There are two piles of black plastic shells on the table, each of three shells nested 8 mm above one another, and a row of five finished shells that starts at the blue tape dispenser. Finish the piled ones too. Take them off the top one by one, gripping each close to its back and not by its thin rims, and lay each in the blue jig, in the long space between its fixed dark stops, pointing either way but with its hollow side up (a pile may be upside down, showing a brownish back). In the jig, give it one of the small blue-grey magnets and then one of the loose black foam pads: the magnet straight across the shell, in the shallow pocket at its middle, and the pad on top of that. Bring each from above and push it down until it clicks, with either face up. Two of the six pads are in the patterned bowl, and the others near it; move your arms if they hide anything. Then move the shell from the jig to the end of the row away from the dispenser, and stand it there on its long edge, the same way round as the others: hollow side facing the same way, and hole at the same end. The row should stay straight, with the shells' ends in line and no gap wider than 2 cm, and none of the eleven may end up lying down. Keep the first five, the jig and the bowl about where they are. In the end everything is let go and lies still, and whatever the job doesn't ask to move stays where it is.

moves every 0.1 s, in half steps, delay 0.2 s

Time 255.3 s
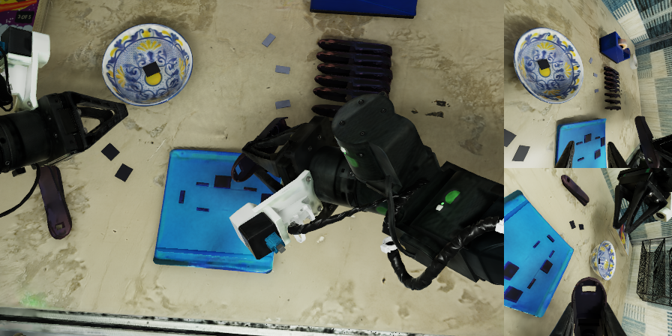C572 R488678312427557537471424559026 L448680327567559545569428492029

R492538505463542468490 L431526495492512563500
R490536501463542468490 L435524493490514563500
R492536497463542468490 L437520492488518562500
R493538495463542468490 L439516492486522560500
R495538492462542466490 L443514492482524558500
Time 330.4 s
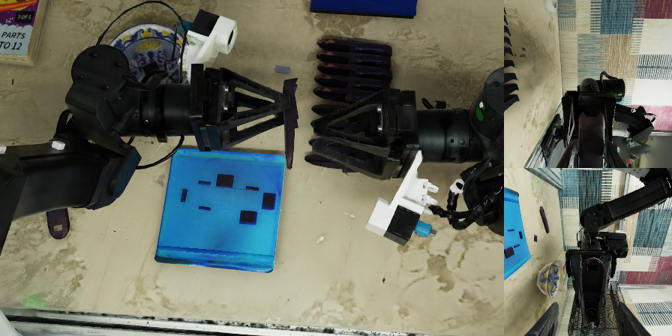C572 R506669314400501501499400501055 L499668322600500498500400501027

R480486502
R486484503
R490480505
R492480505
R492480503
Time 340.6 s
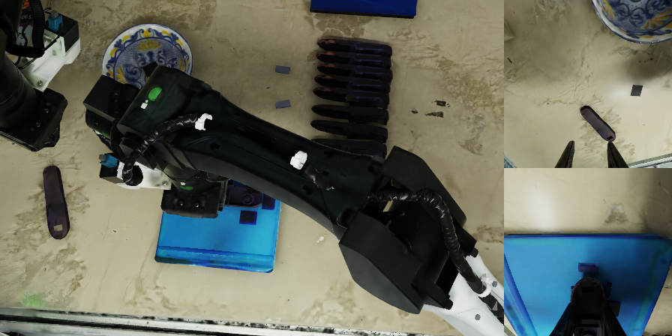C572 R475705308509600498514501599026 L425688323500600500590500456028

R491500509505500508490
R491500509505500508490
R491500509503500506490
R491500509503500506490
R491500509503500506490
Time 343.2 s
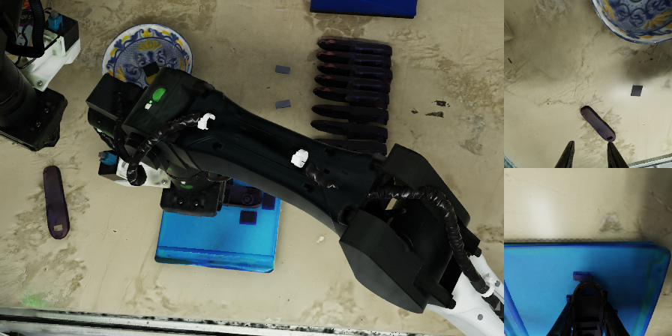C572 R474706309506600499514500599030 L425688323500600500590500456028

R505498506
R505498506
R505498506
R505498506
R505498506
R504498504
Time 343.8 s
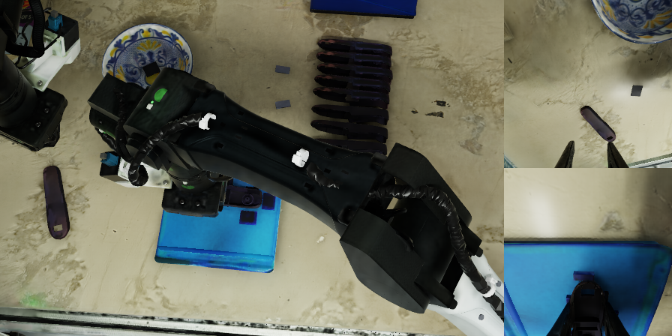C572 R475706309506600498514501599030 L425688323500600500590500456028

R504498504
R502498504
R502500504
R502498504
R502498504
R502498504
R502498504
R502498502
hold
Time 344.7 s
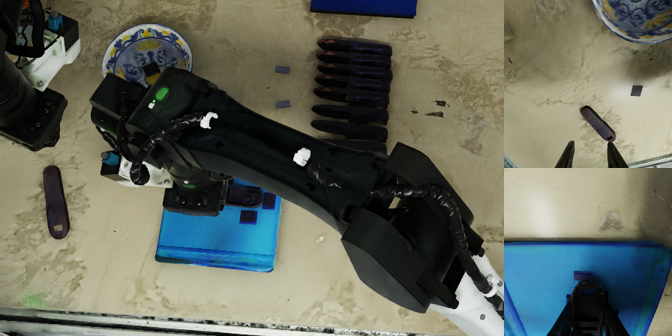C572 R475706310506600498514501599030 L425688323500600500590500456028

R495500494
R495500494
R493500495
R496500496500500502514
R496500496500500502514
R496500496500500502508
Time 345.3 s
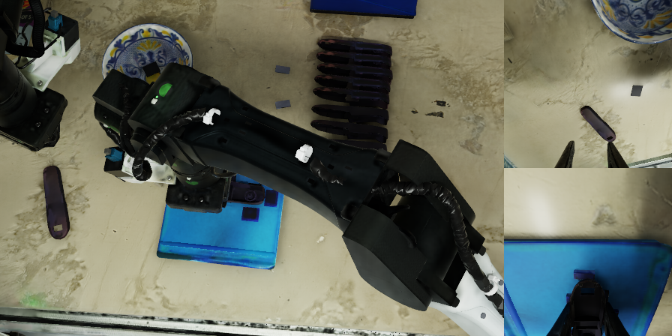C572 R476706311507600499515500599035 L425688323500600500590500456028

R495500494
R495500494
R495500494
R492474497501500506500
R490448499503500508500
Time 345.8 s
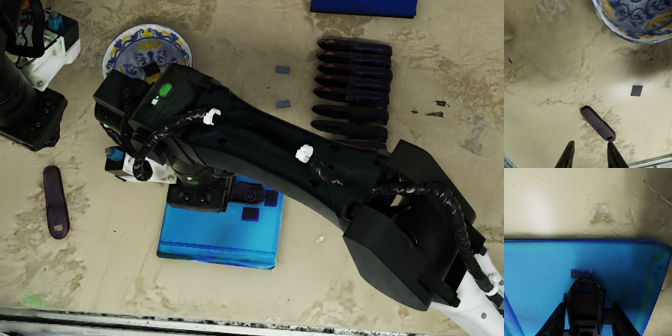C572 R476706311507600500515499599043 L425688323500600500590500456028

R490432499503500506500
R490420499503500506500
R510434497497504508495
R537462492489510507495
R569478489479518512500 L521498506500506498505
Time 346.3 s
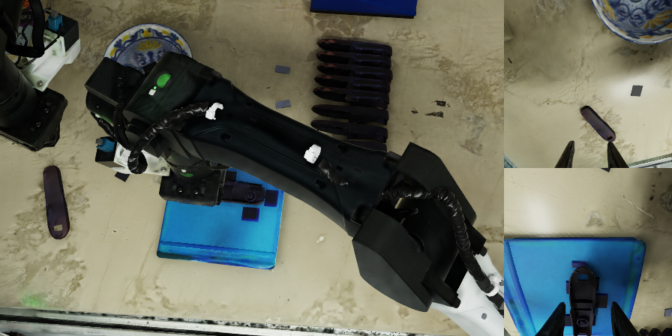C572 R474699312504600502515498599042 L425688323500600500590500456028

R578476496476526521500 L543494510502512498505
R553476505480524524500 L543494512502512498500
R533470509485522528500 L558488520504514498500
R524476504485518528500 L567482529508514495500
R533482493480518524500 L580480532508516495500
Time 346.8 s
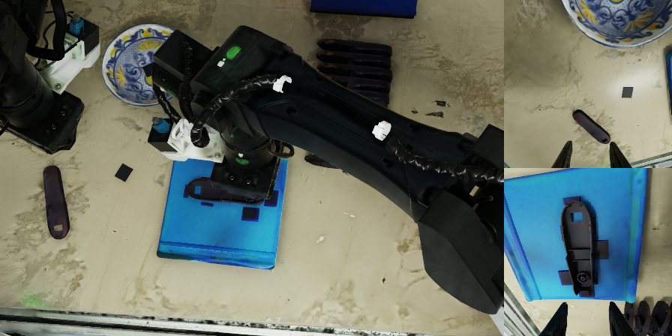C572 R490696311500600491527509596039 L430689323500600499587500450033

R540476496481520526500 L587482529507520493500
R545468503481522528500 L589484529505520493500
R542466502483520528500 L585486527505518493500
R540464500483518528500 L589490527505518491500
R538466496481516528500 L591492525505520491500
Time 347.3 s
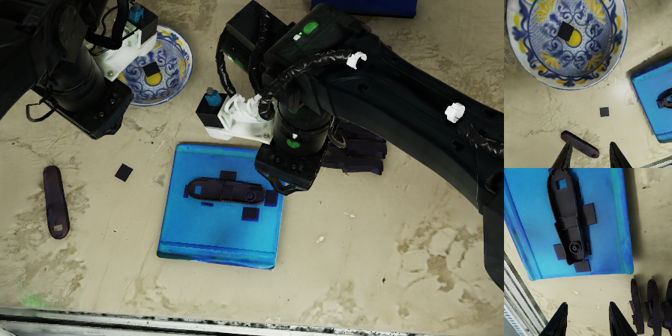C572 R501693311487597481539523589039 L445687328501600502578501438033

R538468494481516528500 L589492527505520491500
R542468496481516528500 L593494529505520491500
R544468494479518528500 L593496529505520489500
R541466492481516526500 L591500527505520489500
R541466490479516526500 L591506527505522489500
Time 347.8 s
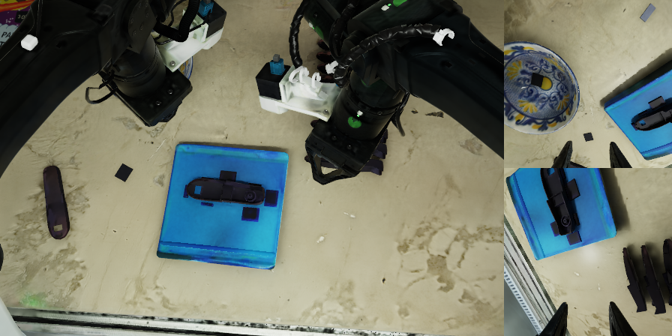C572 R512688312471593475548536580039 L462688333503600504568501427033

R541464486479516526500 L593512529505522489500
R541466486479516526500 L591514529507524489500
R535468484480514524500 L591520527507524489500
R525470485482510524500 L591524527507524489500
R516472484484508522500 L589526529507524489500
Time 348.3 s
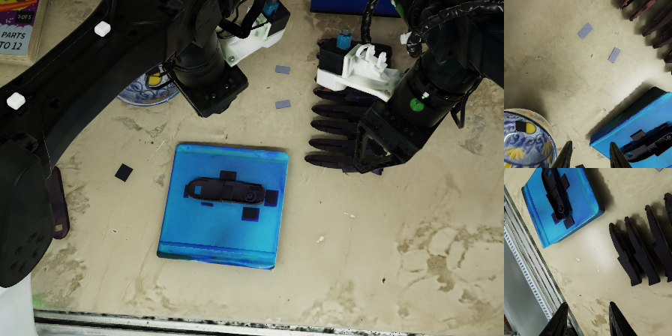C572 R523685313457586472554549568039 L478692337506600504558500419033

R511476485486506520500 L583528526505522489500
R505478485488504517500 L573524523505520491500
R501478488489502515500 L562518520505516491500
R499480488491502513500 L554512519505514491500
R499482490493502511500 L548508515505512491500
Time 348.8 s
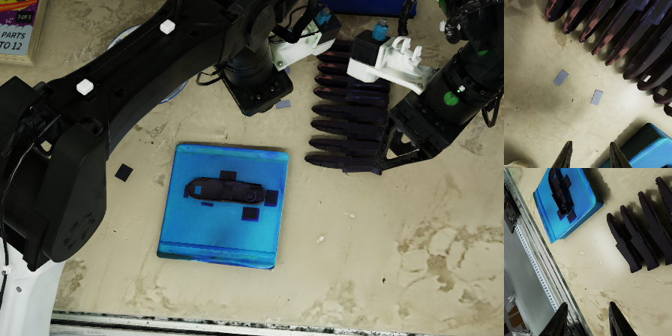C572 R528683313450581469554557562039 L492700340508600505548500412033

R499482492493502511500 L542504514505512491500
R497484492493502511500 L535502510503510492500
R497484492493502511500 L529504509503508492500
R497484492495502511500 L523506508501506492500
R497484492495502509500 L521510506501504492500
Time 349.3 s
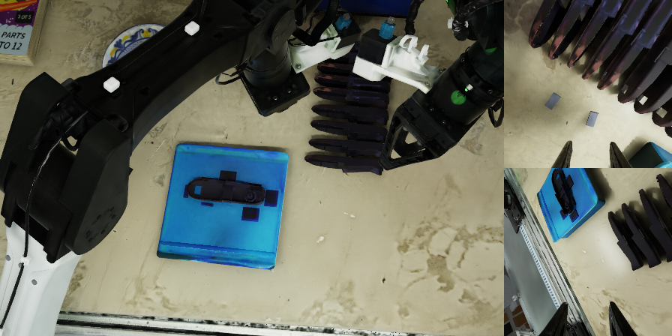C572 R529682312448579468553559560039 L496703341509599505543501410033

R497484490493502509500 L519514504501504494500
R497484490493502509500 L516516502501504494500
R497484492495502509500 L512516499
R495486492495502509500 L512512499
R495486492495502509500 L512506499
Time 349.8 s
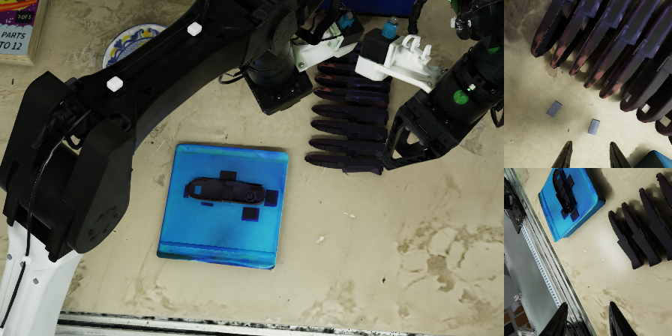C572 R529682312447579468553560560039 L498704342511599507543501410033

R495486492497502508500 L514504501
R498490496499500506500 L512506499
R498494498 L510506499
L508504497
L506502497
